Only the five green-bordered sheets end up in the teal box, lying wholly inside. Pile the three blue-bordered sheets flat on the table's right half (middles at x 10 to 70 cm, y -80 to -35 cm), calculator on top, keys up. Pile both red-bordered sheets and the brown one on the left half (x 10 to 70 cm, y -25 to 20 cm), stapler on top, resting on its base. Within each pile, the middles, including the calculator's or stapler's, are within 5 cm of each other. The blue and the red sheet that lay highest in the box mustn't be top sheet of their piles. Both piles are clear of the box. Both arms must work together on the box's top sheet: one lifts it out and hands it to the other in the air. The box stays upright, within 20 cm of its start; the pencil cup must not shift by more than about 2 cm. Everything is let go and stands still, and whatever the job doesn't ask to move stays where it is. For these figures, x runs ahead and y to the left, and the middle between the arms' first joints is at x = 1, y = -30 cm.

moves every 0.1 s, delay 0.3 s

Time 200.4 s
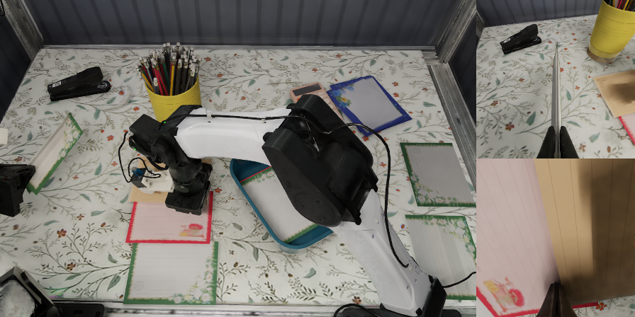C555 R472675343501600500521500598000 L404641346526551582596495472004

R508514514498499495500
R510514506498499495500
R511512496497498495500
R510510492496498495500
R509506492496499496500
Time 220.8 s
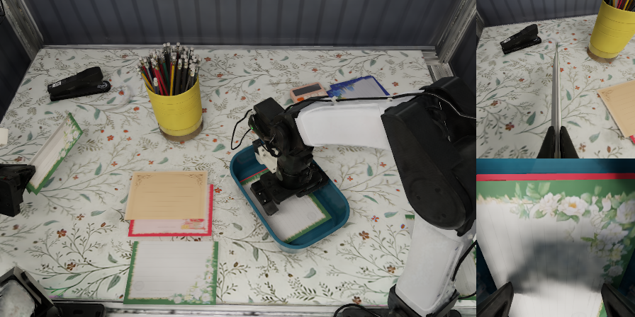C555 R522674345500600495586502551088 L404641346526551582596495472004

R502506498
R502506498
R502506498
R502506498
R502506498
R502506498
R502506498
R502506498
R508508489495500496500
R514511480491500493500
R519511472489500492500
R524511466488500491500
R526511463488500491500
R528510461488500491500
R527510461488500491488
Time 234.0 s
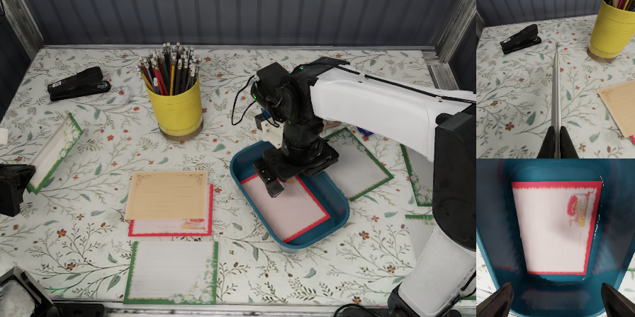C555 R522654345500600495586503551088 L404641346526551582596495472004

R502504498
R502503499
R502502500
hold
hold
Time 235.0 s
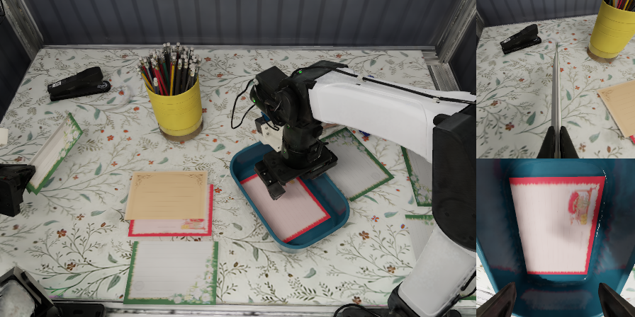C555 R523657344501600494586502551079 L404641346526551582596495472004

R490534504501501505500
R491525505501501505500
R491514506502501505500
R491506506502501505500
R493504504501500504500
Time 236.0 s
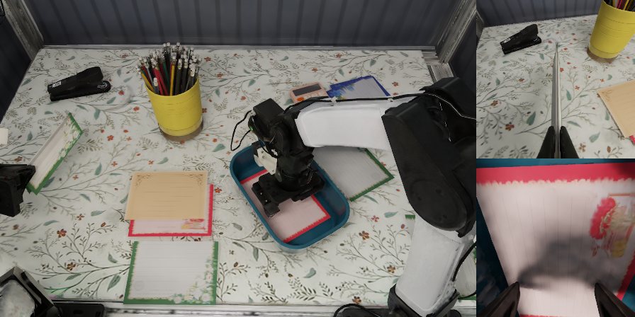C555 R520674343497600492587506550075 L404641346526551582596495472004

R504513492495501499512
R507513493495501499508
R508514494496501497505
R509514495497501495500
R511515495499501492500
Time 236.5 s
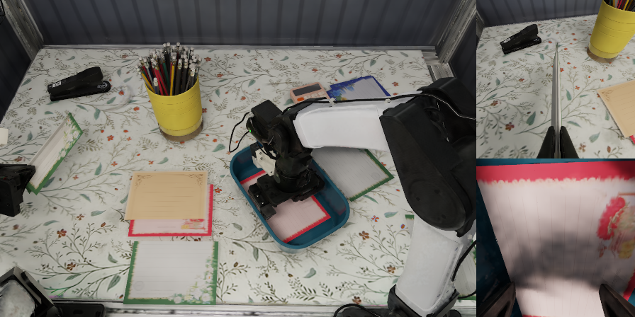C555 R519674343497600491586507550086 L404641346526551582596495472004

R512516496500501490500
R514517496501501489500
R516518496501501488500
R513517495499501491500
R511516494498501493500
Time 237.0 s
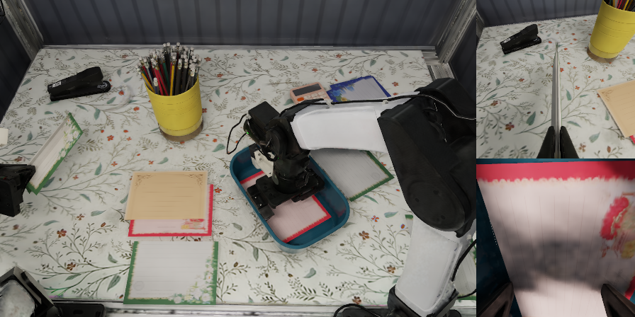C555 R520675343500600493586504550088 L404641346526551582596495472004

R510516493497500494500
R509516493497500494500
R509516493497500494500
R509516494497500495500
R509516494497500495500
R509516494497500495500
R509516494497500495500
R509516494497500495500
R509516494497500495500
R509516494497500495500
R509516494497500495500
R509516494497500495500
R509516494497500495500
R509516494497500495500
R509516493497500495500
R509516494497500495500
R509516494497500495500
R509516494497500495500
R510516494497500495500
R510515494497500495493
R511515495497500495493
R512516495497500495492
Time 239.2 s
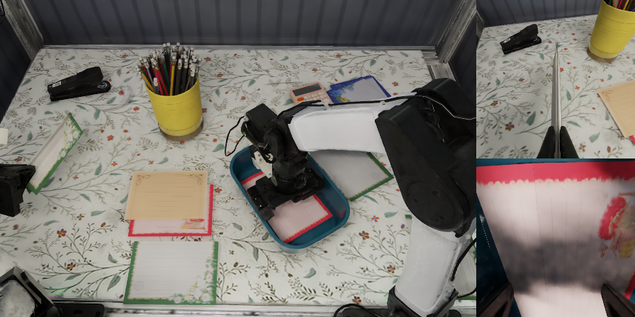C555 R520675343502600495587501550088 L404641346526551582596495472004

R513515496497500495500
R513515496497500494491
R514515497497500494493
R514514498497500495485
R513512499498500495488
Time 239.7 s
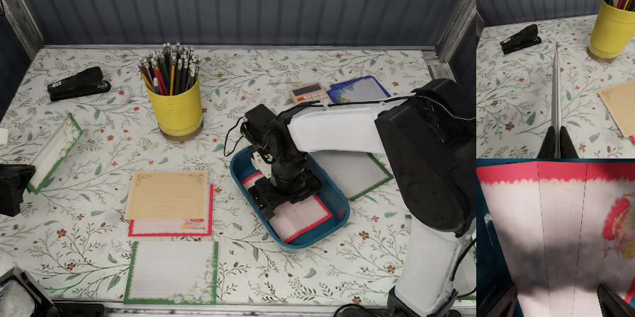C555 R520675343502600495586501550079 L404641346526551582596495472004

R513513499498500495480
R513513498498500495486
R513513498497500497479
R511511497496500499486
R510511496495500499476
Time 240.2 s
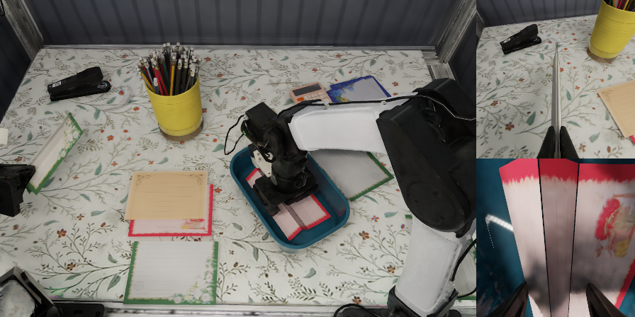C555 R520674344502600495586501550055 L404641346526551582596495472004

R511513496495501498482
R512514496496501497474
R513515496496501496481
R513515496496501496471
R513515496496501496471
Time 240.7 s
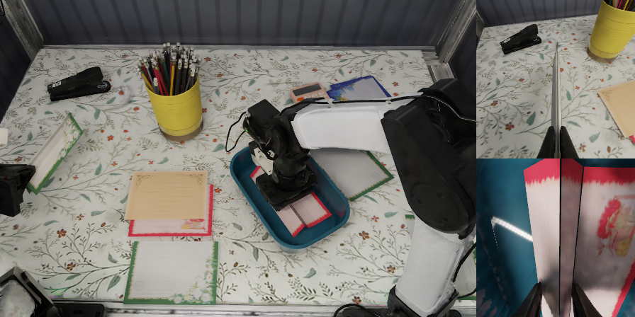C555 R520673344500600495586503551030 L404641346526551582596495472004

R510510500498501497471
R508505503499501499490
R505497501
R502490499
R501474499
R500457500
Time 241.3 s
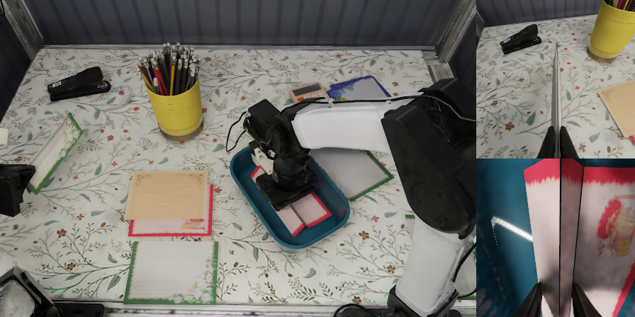C555 R520673344499600495586503550030 L404641346526551582596495472004

R499440503
R500430501
R502427498
R505429494
R507451491
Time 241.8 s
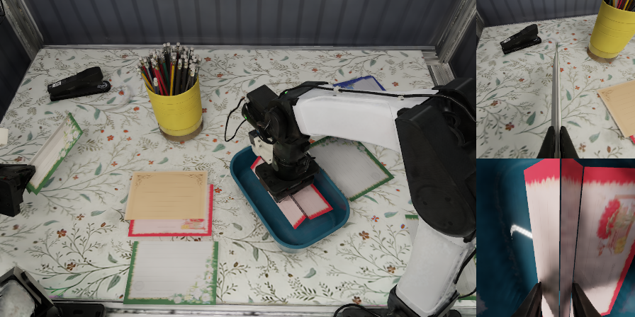C555 R519663345500600495587503550030 L404641346526551582596495472004

R508471489498500498490
R508487489498500498490
R505490493
R502490497
R501490498
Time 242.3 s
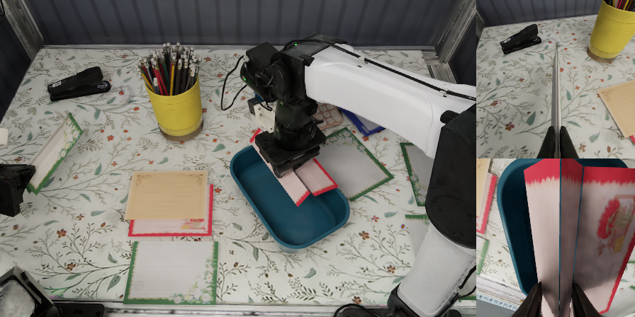C555 R519645346500600495587502549030 L404641346526551582596495472004

R500491500
R499492501
R499495502
R498498502
hold
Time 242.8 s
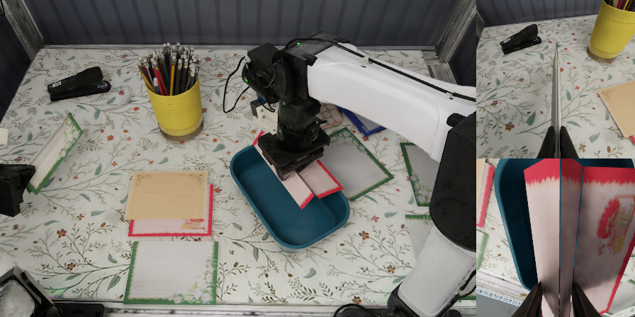C555 R520644344501600494587502549029 L404641346526551582596495472004

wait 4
R485501500500492500490
R470502499500484500490
R458505498499477499490
R456512497497474497490
R459515496497473496490
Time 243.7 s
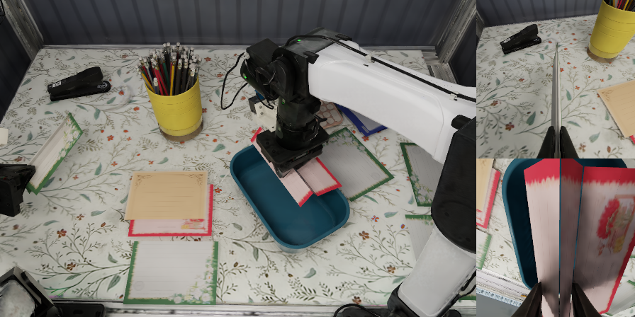C555 R518641344500600496585502552029 L404641346526551582596495472004

R460513496497473497490
R460512496498473497490
R460512497498472497490
R460514496497472496490
R461515496497472495490
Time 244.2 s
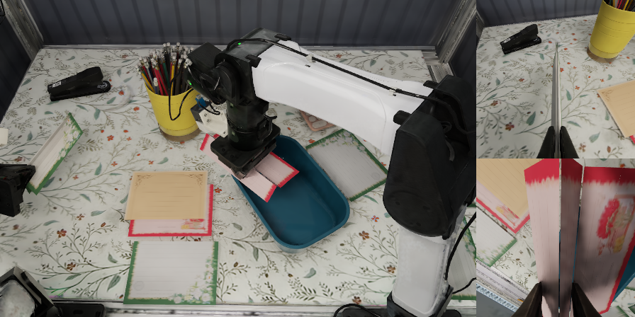C555 R498642344499600498565502576029 L404641346526551582596495472004

R461515495497472495490
R463516494497471495490
R465517494498471496490
R467519494498471496490
R473530494497475494490
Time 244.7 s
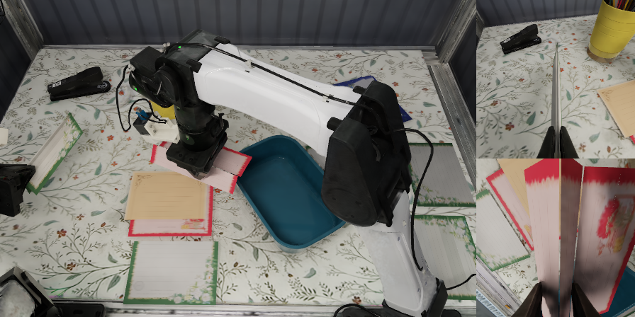C555 R478642344499600500536501593029 L404641346526551582596495472004

R477541495496479493490
R490554495495486492490
R498559496495491493490
R502554498496495495490
R497552501498497499490
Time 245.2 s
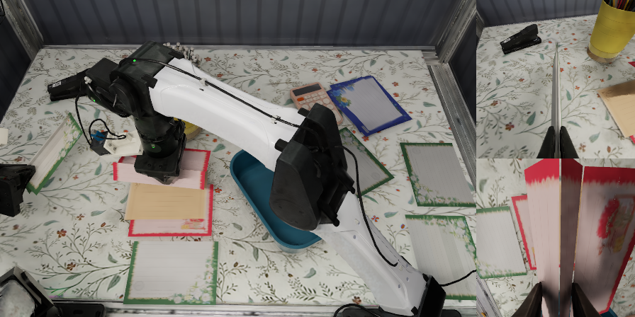C555 R463647342499600501507499600029 L404641346526551582596495472004

R494550503
R495544503
R495535503
R496523503
R498518502
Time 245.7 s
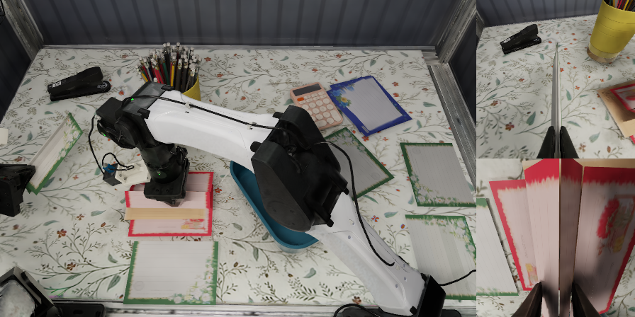C555 R464666341506600497503503600029 L404641346526551582596495472004

R501514501499498499540
R502513500499498498540
R504513499498498498537
R504513499498498498505
R504513498498499498500
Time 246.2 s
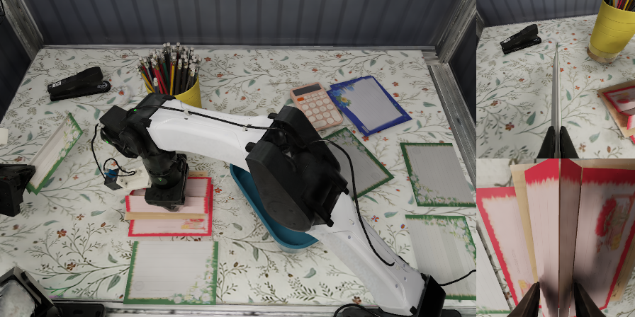C555 R463670342504600499503501600050 L404641346526551582596495472004

R504511498498499498500
R503509499
R502506499
R501499499499501499511
R500492499499501500511
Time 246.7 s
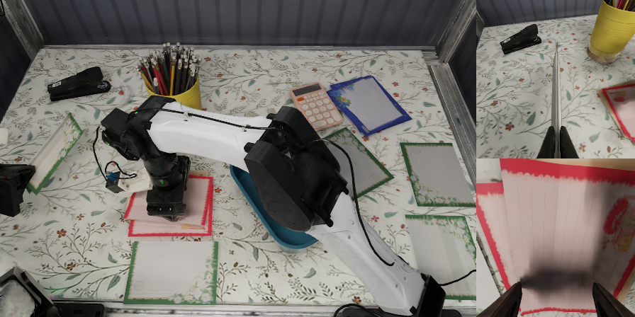C555 R463672341504600498501502600071 L404641346526551582596495472004

R499481499499501500513
R499472500500501501507
R499454500
R502441498
R503450498
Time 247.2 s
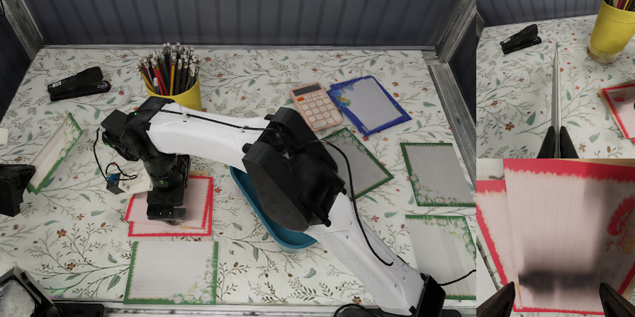C555 R463671341505600498500502600086 L404641346526551582596495472004

R508471495498501497500
R514495492496501494500
R511501493496501495500
R506499496498501497500
R503497497
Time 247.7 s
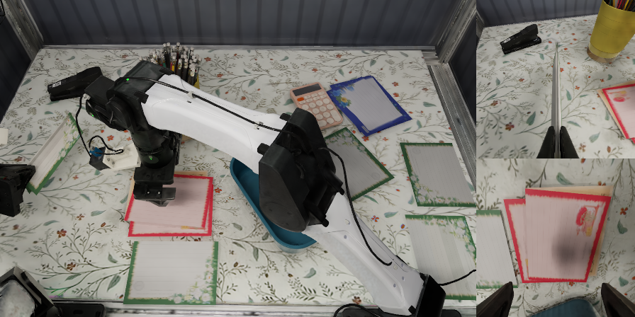C555 R461655343501600500500500600088 L404641346526551582596495472004

R502497498
R500497499
R500497500
R499497500
R498497501
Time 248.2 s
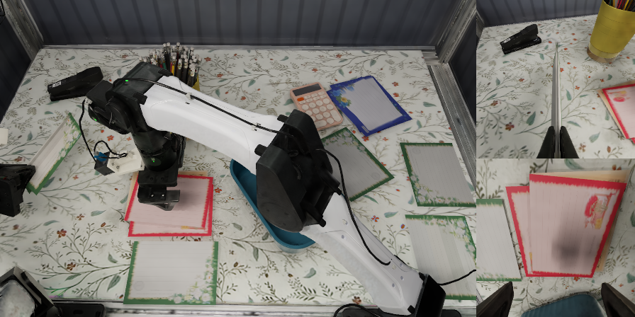C555 R463656342506600498500502600088 L404641346526551582596495472004

R498498501
hold
hold
hold
hold
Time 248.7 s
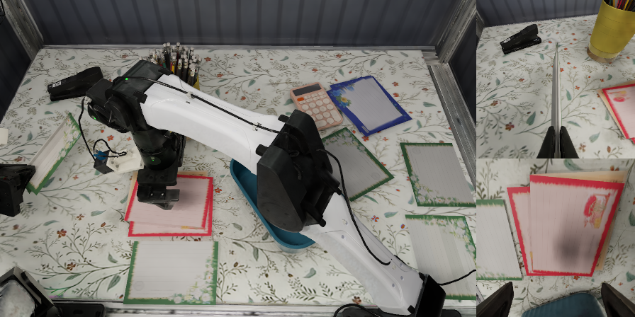C555 R463655342505600498501502600088 L404641346526551582596495472004

R501501485
R503501470
R503499457
R497485454503499506500
R492478457504500509500
R493479463504501509500
R494484475503502508500
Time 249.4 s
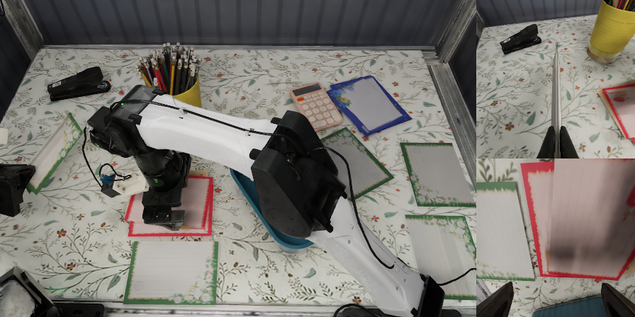C555 R467661331513599494501506600088 L404641346526551582596495472004

R497489479502502506500
R498490481502502505500
R498488481502501505500
R497487482502500505500
R497486485502500506500
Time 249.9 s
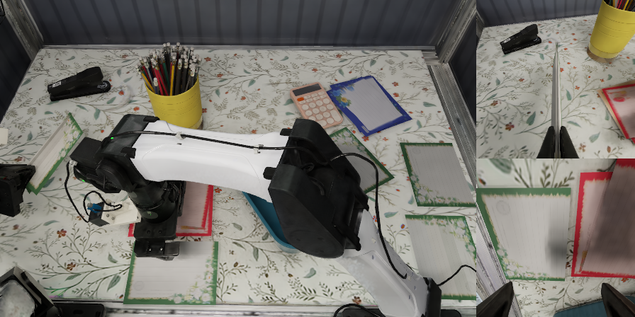C555 R466659318510599496500504600088 L404641346526551582596495472004

R498486488502501505500
R499487490502501505500
R499487490502500505500
R500487489502500504500
R499487490502500504500
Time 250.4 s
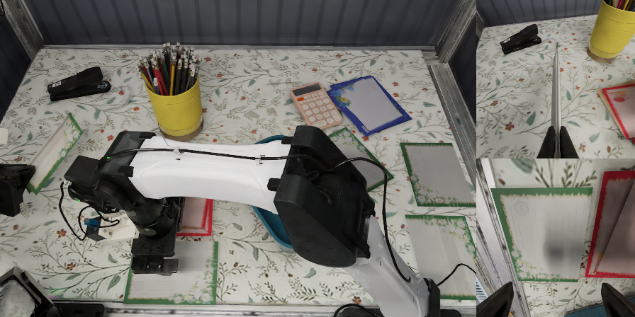C555 R466659312509600496500504600088 L404641346526551582596495472004

R498487493502500505500
R499487496502500504500
R499487499502499504500
R499487499502499504500
R499487499502499504500
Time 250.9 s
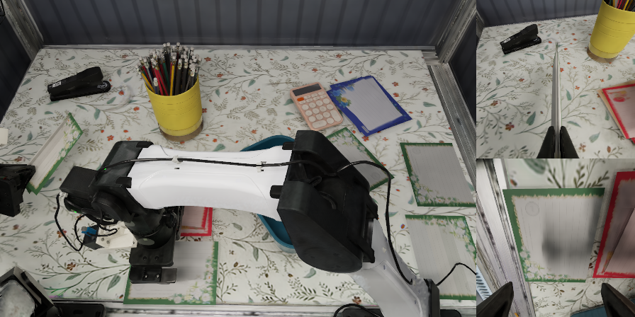C555 R466659309509600496501504600088 L404641346526551582596495472004

R499487499502499504500
R499488500501499504500
R499493500
hold
R501503501
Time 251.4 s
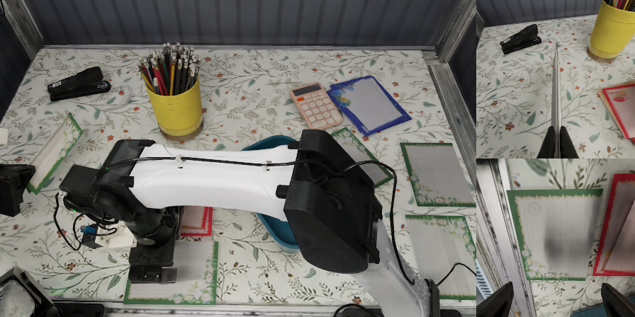C555 R466657308507600497501503600088 L404641346526551582596495472004

R501503501
R500502501
hold
hold
hold
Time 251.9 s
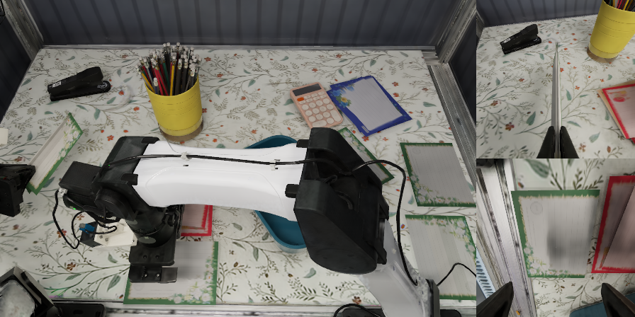C555 R466655308505600497500503600088 L404641346526551582596495472004

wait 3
R499516501
R498531501
R499537501
R496537502
R494535503
R494532503
R496529502
R496525502
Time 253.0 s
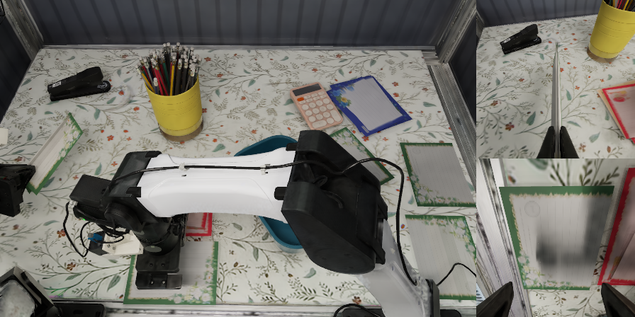C555 R466664308506600497500503600088 L404641346526551582596495472004

R497522502
R499518502
R500516501
R501515501
R502515501
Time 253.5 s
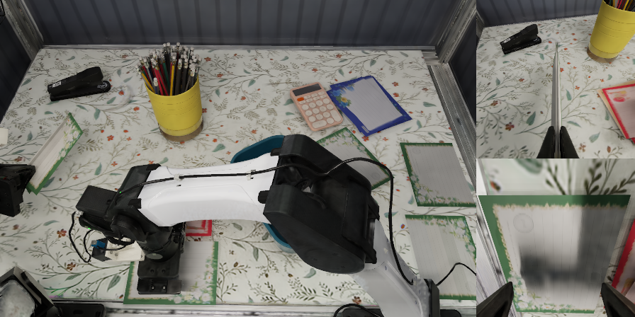C555 R465671308504600498500502600088 L404641346526551582596495472004

R503516501
R505517500500500497500
R506518500499500496500
R505516500499500496500
R504513501499500497500
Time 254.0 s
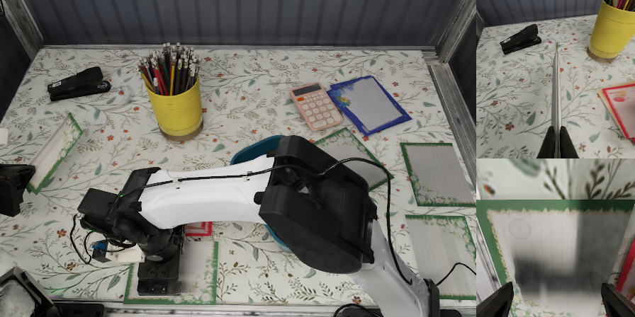C555 R464673308503600498500502600088 L404641346526551582596495472004

R503511500
R503509501
R503509500
R504509500
R504508500
